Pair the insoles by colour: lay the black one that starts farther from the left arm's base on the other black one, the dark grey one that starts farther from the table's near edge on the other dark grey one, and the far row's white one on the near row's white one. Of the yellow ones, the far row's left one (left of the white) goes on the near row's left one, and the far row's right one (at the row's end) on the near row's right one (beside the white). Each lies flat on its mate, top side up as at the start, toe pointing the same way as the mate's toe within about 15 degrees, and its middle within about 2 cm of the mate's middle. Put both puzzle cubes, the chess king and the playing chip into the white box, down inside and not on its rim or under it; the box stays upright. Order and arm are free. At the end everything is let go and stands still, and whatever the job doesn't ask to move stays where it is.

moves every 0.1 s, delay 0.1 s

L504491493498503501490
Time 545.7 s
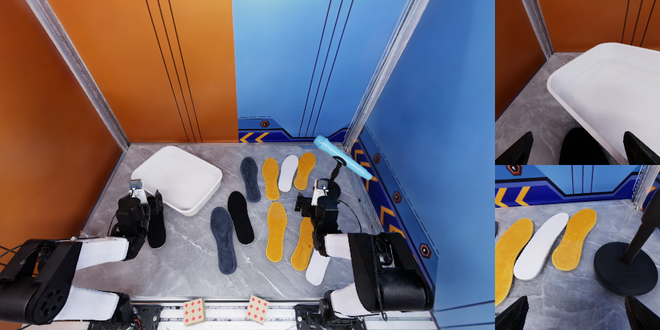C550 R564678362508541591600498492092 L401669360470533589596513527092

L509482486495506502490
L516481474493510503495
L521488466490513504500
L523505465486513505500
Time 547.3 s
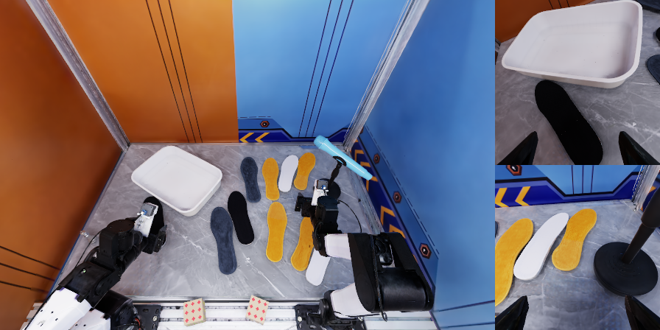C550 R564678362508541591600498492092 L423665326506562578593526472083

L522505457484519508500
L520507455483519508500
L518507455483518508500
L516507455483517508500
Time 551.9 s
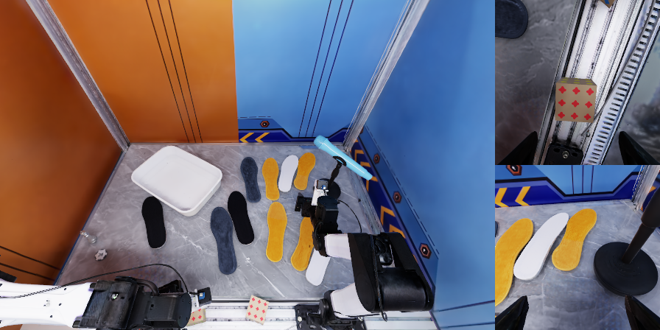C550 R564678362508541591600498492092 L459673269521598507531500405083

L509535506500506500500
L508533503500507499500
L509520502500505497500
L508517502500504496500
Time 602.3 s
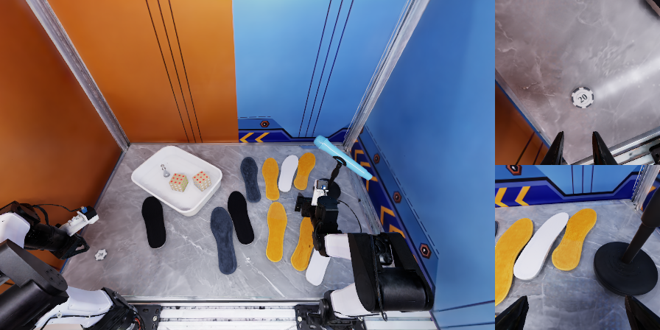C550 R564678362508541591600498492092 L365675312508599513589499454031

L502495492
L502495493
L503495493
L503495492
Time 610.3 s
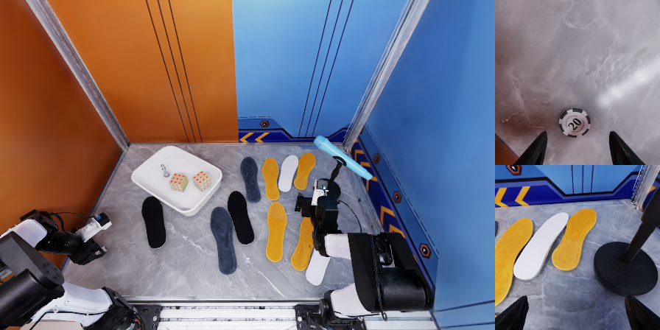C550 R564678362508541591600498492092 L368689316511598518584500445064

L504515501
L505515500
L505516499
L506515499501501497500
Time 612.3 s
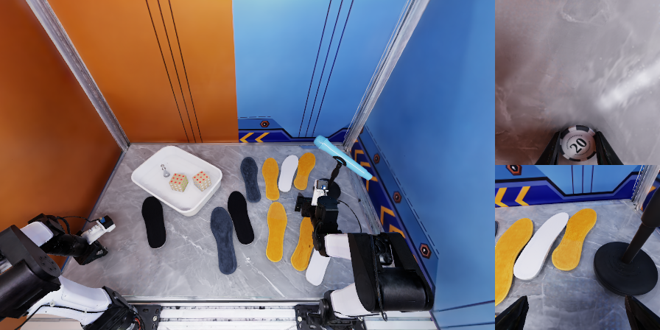C550 R564678362508541591600498492092 L368694316513597519583500445037

L503503498499501499464
L503503498
L503503498
L499491499500500501490
L495479501500499502490
L496468501
L495459502
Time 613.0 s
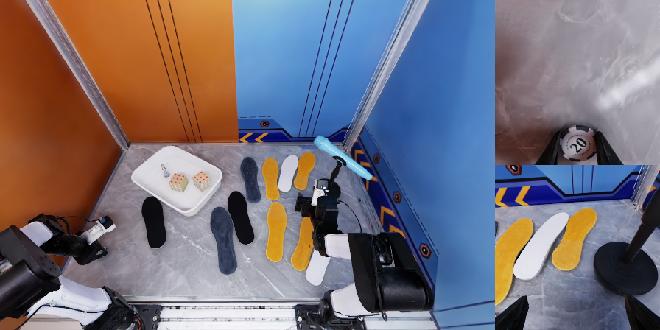C550 R564678362508541591600498492092 L368692316513597519583499444037

L496466500
L500479497
L502489495
L501492496
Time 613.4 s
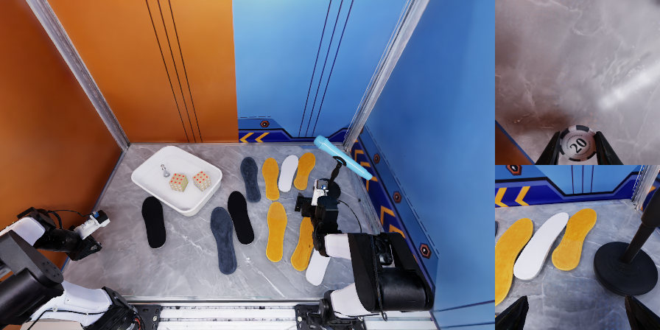C550 R564678362508541591600498492092 L368686317512597520583501444037

L499491498
L498491499
L497491500
L496493500
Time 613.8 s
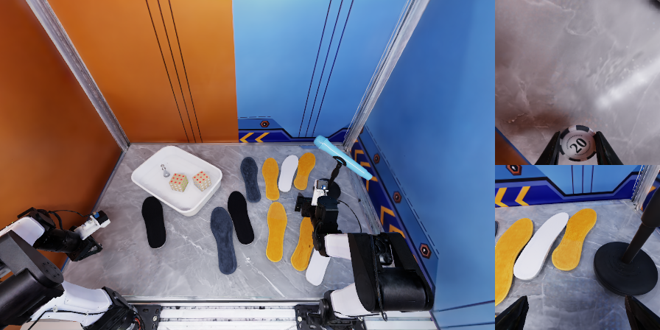C550 R564678362508541591600498492092 L368685317512597519583500444037

L498497500
hold
hold
hold
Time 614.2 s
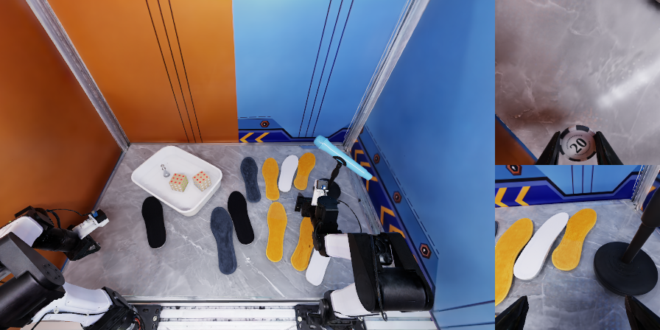C550 R564678362508541591600498492092 L367684316511597519583501445037

hold
L500491502
L501483503
L507476515
L513475525
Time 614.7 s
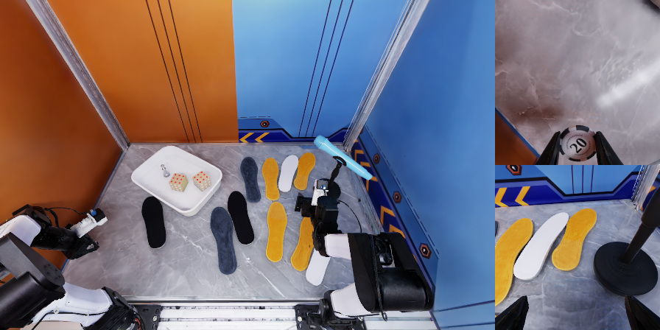C550 R564678362508541591600498492092 L367680318510598520584503446037

L515483523
L516489524500498497490
L518493527499497496490
L519492534499497496490
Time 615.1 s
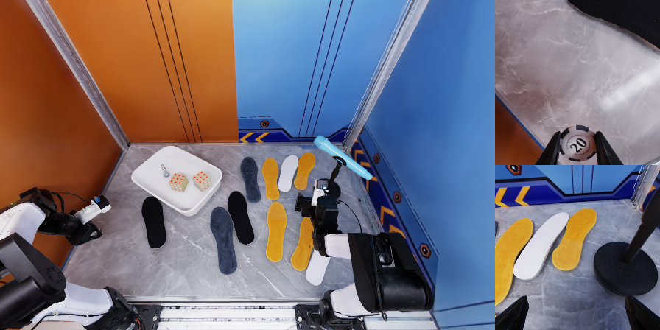C550 R564678362508541591600498492092 L371673327510597521583504444037

L515496528499498496490
L514498528500496496490
L516499530500496496490
L519497538500497496490
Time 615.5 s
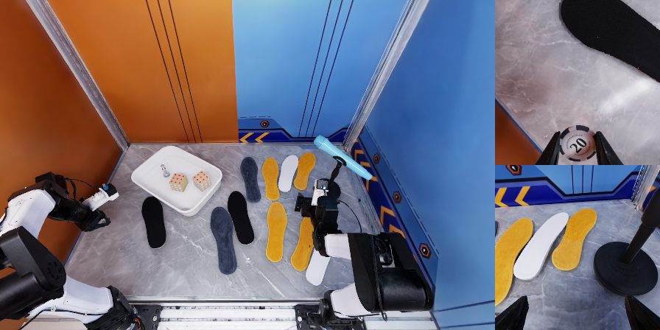C550 R564678362508541591600498492092 L376670336511597522584503445037

L516498531500498497490
L514498531500497496490
L515498532500497496490
L518497540501497496490
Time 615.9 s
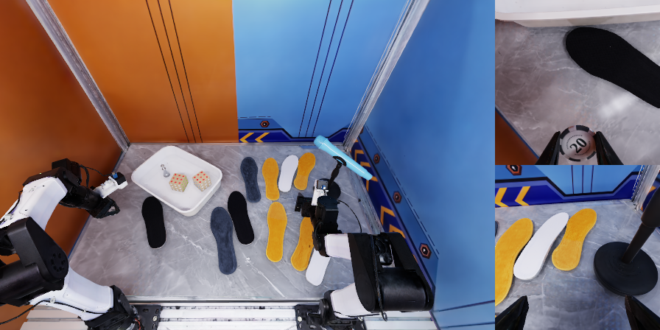C550 R564678362508541591600498492092 L381667346512597522584502446037

L516500531501498497490
L516500531501498496490
L516499534501498496490
L519497542501498496490
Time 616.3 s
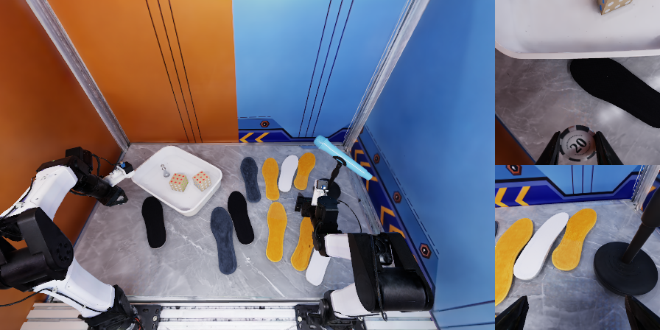C550 R564678362508541591600498492092 L385665356513596524585502447037

L518500533501499496490
L518501531500498496490
L518502532500498496490
L520500541500498496490
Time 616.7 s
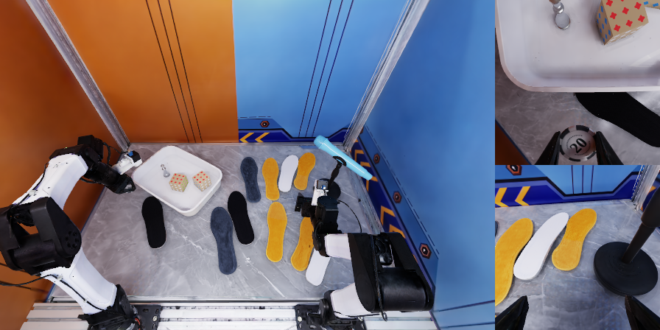C550 R564678362508541591600498492092 L390662367514595526585502448037

L517503531500499496490
L517508530500499496490
L518513531499499496490
L521515541500499496490
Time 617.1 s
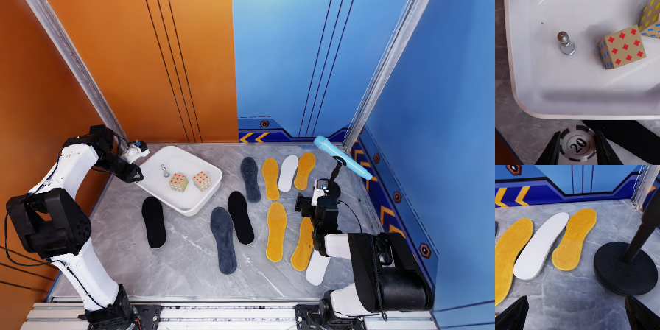C550 R564678362508541591600498492092 L394661377515595528586501449037

L519515532500500497490
L517525525499500497490
L513533523500499497490
L512541530501499497490
